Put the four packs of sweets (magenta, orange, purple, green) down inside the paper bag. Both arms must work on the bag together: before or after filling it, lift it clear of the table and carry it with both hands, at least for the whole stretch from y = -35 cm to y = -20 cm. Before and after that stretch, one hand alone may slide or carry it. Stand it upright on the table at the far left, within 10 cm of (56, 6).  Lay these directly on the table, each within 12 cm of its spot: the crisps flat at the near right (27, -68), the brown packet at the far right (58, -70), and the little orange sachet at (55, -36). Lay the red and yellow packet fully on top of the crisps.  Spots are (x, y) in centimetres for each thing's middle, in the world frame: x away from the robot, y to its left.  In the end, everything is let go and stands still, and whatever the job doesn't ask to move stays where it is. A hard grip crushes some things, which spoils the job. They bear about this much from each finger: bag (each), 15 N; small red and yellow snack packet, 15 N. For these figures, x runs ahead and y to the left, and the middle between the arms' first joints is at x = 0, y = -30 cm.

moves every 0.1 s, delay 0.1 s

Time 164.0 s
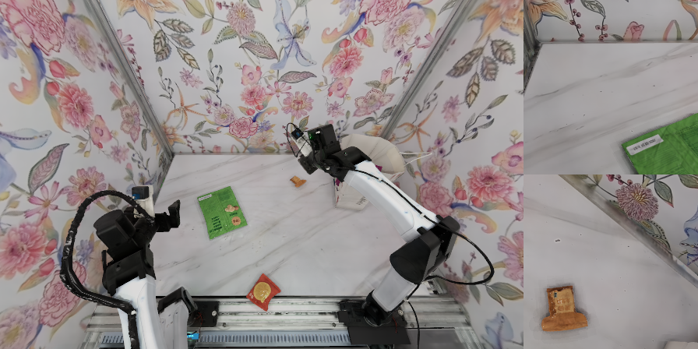C550 R545627384493564576577455545025 L422633337501534594600499499095

R469517504504491494500
R470518503504491494500
R471518501504491494500
R464520498505490493500
R470518499504492495500
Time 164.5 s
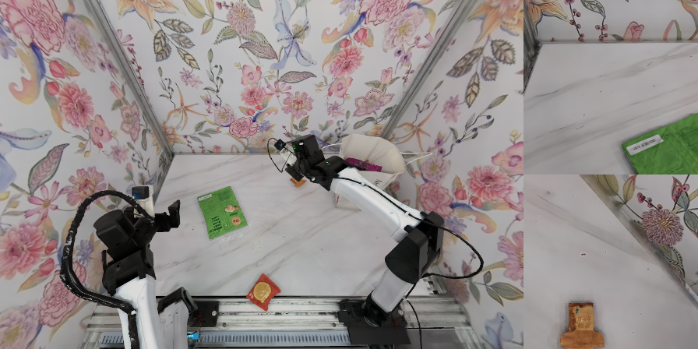C550 R533633383489562577566446553025 L422633337501534594600499499095

R469519497504492494500
R471519495505492494500
R466521493506490493500
R472519494504492495500
R472519494504492495500
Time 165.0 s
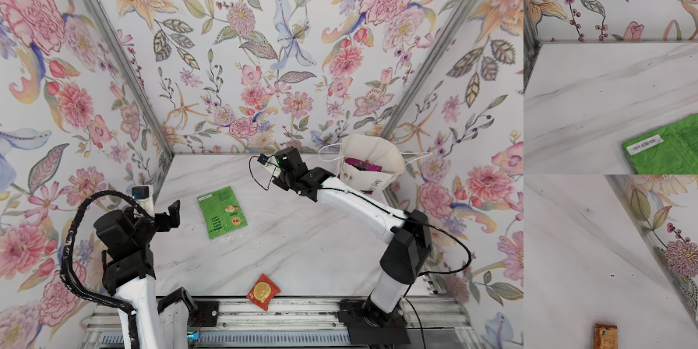C550 R520640378483561578553439559025 L422633337501534594600499499095

R473519493505492495500
R468522489506490494500
R473520491504492495500
R473520489505492495500
R474519489506492495500
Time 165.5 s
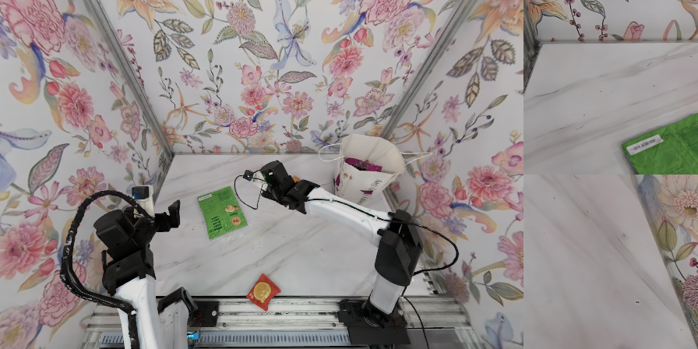C550 R508647372477560577538433563025 L422633337501534594600499499095

R470522485506491494500
R474518488505492495500
R475519486505492495500
R478520485505492495500
R475523481506491494500
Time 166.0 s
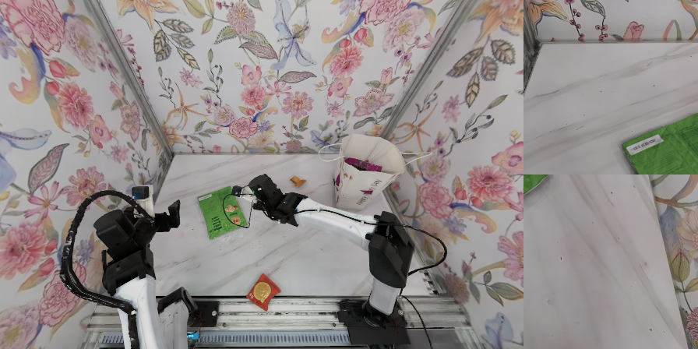C550 R497654365472557577524426563025 L422633337501534594600499499095

R478520484505493496500
R478520482505492495500
R479519481506492495500
R477522477507491495500
R481520482505493496500
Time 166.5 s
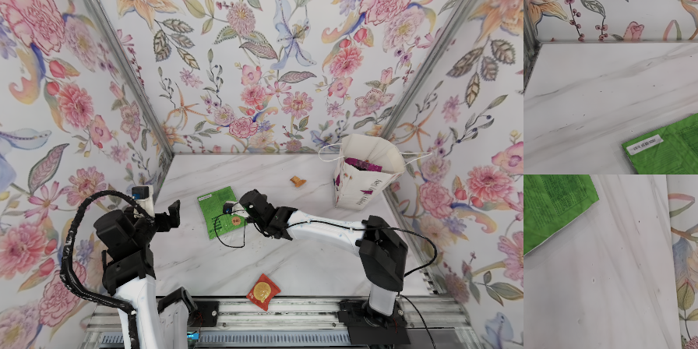C550 R489660355467555576510421561025 L422633337501534594600499499095

R482521480505492496500
R482519480506492496500
R480521474507491495500
R483518479506493496500
R484519477506492496500
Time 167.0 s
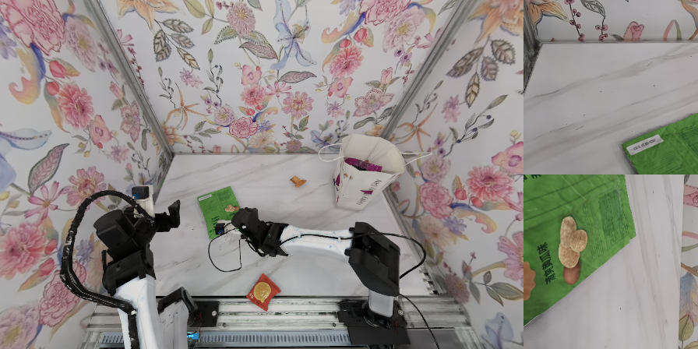C550 R481667344461554575495418557025 L422633337501534594600499499095

R486519477506492496500
R485522472507491495500
R487519477506493496500
R488525480505493496500
R489529485506494497500
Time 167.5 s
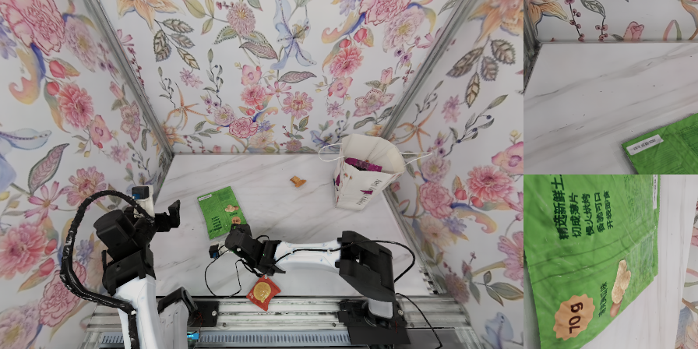C550 R475673333455552573482415550025 L422633337501534594600499499095

R491528488505495497500
R493531495504497498500
R494527503
R495524509
R498519509
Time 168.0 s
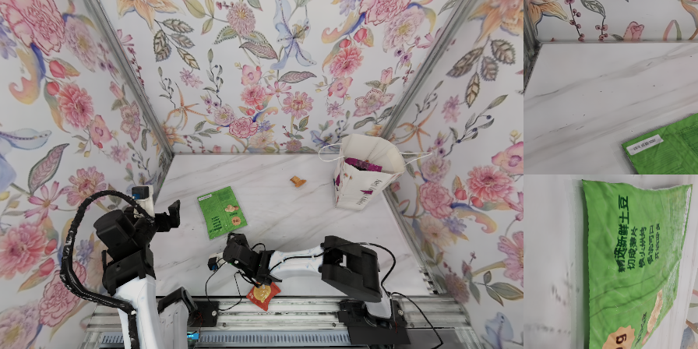C550 R471684329453551572475414545025 L422633337501534594600499499095

R498516507
R499514507
R500514507
R501514507
R502513507
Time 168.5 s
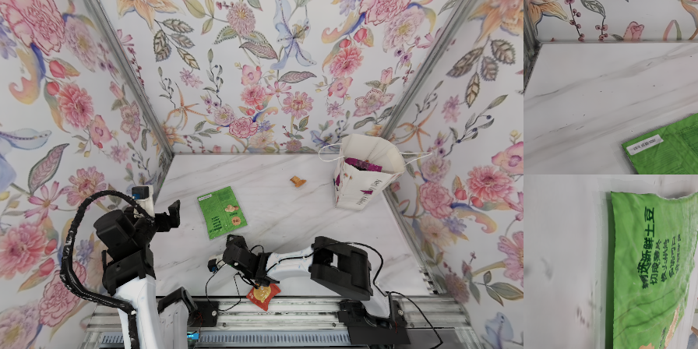C550 R470688329452550572476413544025 L422633337501534594600499499095

R502513507
R502515508
R503516508
R503514508
R503510507
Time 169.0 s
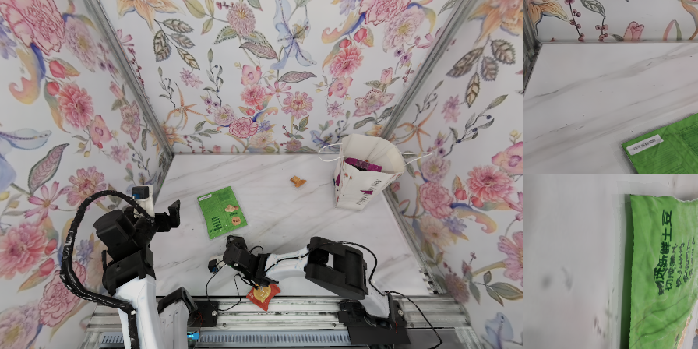C550 R470691330452550572476413543025 L422633337501534594600499499095

R502507506
R503507506
R503507506
R503508506
R503508504
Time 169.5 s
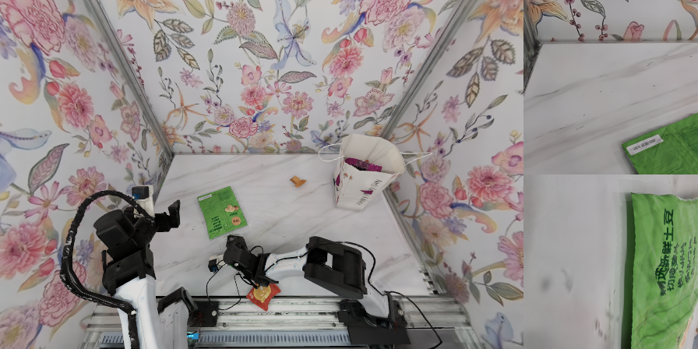C550 R470692331452549573477413543025 L422633337501534594600499499095

R502506502
R502506499
R502506499
R502505499
R502505499
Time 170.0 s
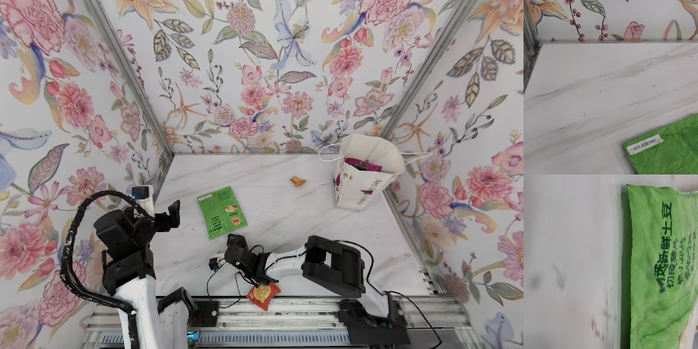C550 R470692332452548573478412543025 L422633337501534594600499499095

R502505499
R502505499
R502505499
R502505499
R502505499
R502505499
R501501501
R501498502
R498498508
R495498514
R493498518
R491498519
R491499516
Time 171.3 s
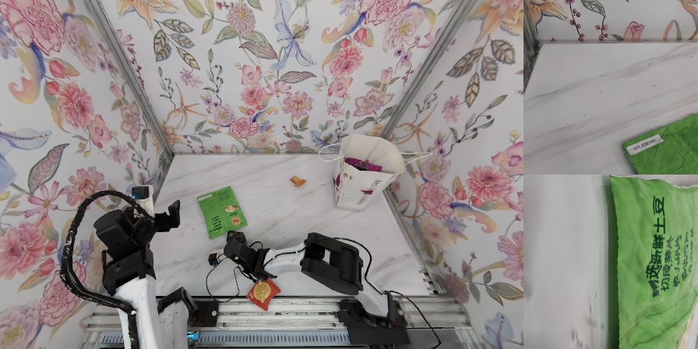C550 R469692336452549573479413544025 L422633337501534594600499499095

R491499513500498498500
R492499511500498498500
R494499507501498497500
R495499506501498497500
R495499506501498497500
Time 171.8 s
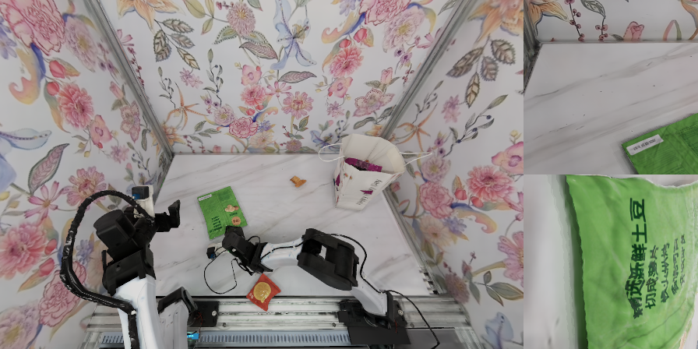C550 R467692341452549573480413545025 L422633337501534594600499499095

R494499508501498497500
R494499509501498498500
R495499507501498498500
R497499505
R497499503501499497500
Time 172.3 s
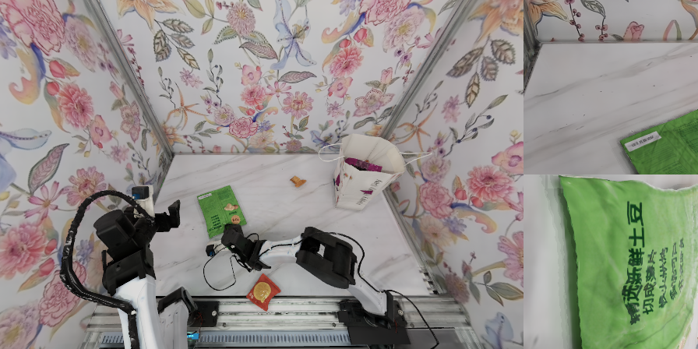C550 R465692343452549573480413545025 L422633337501534594600499499095

R498499502
R498500502
R498499502
R499499502
hold
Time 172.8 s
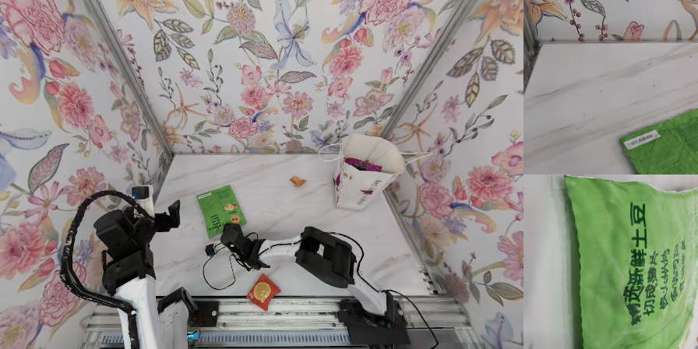C550 R465692343452549572478413545025 L422633337501534594600499499095

hold
hold
R499499502500500500495
R498499504500500501495
R498499504500500501494
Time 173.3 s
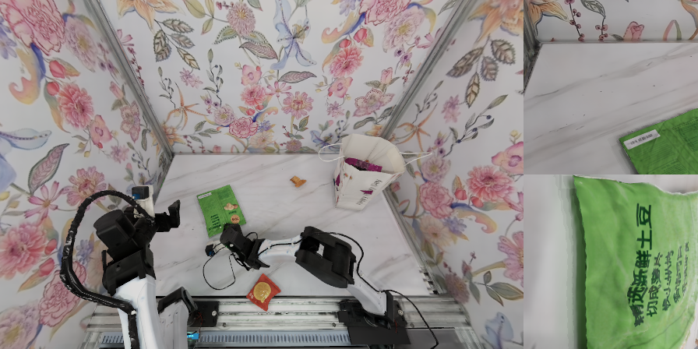C550 R465692343452550572476414544022 L422633337501534594600499499095

R499497503500500501494
R499497502500500501494
R498496501501500502494
R498495501501500502495
R498494502501501503495
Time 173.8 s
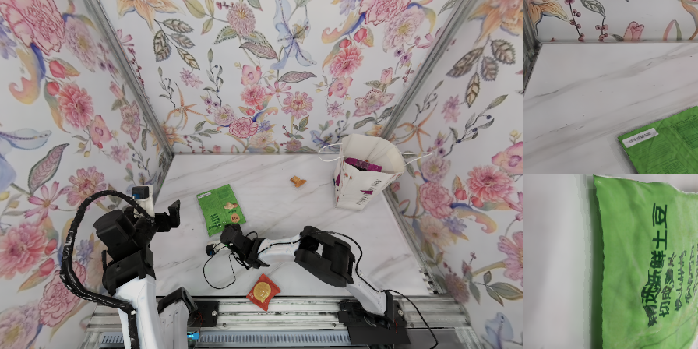C550 R465693344453551572475414545013 L422633337501534594600499499095

R498494502501501503495
R497493501501500503500
R497492501501500503500
R496492500501500503500
R496492500501500503500
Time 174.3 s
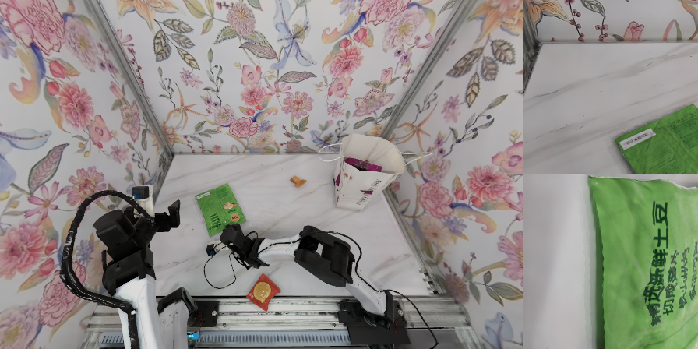C550 R465694344453552572474414545006 L422633337501534594600499499095

R497492500501500503500
R497492500501500503500
R497469500501500503495
R498447500501501503495
R512437496501508503495
R523429494501514505495
R535441492502521506495
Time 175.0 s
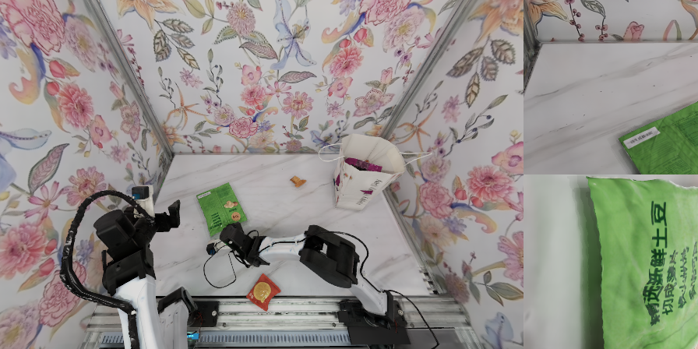C550 R467688344456554572474416547006 L422633337501534594600499499095

R546464488502525504507
R540487487501521500500
R544499486500521498500
R547495488500523499500
R541487491502521501500
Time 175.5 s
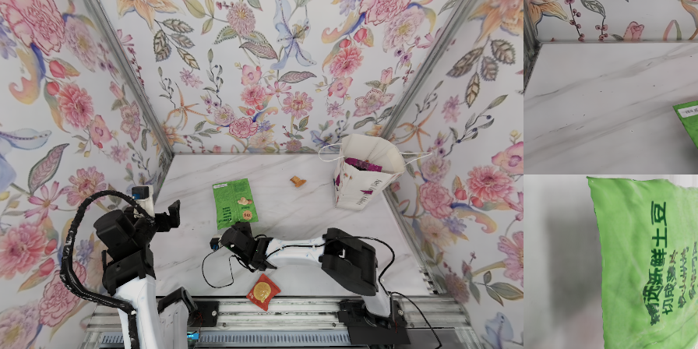C550 R479680341472553580487415551006 L422633337501534594600499499095

R542481490503522503500
R545479488504524503500
R541482489503520502500
R545484488504522501500
R550486487503524500500
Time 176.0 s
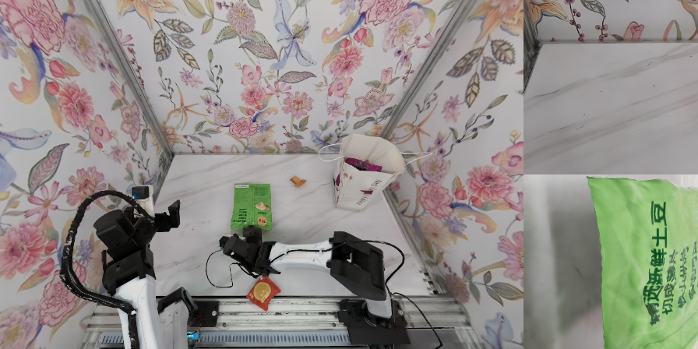C550 R492680337491554584501416554006 L422633337501534594600499499095

R544486489504520500500
R547484487504521499500
R549481487505523500500
R542479489505519500500
R544477489506520500500
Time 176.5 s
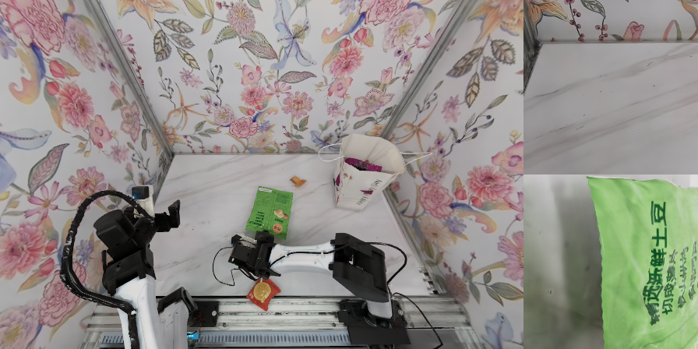C550 R507682333512556582514417554006 L422633337501534594600499499095

R546477488506522499500
R540476489506518499500
R543478488506519498500
R548481487506520496500
R542482488505517495500
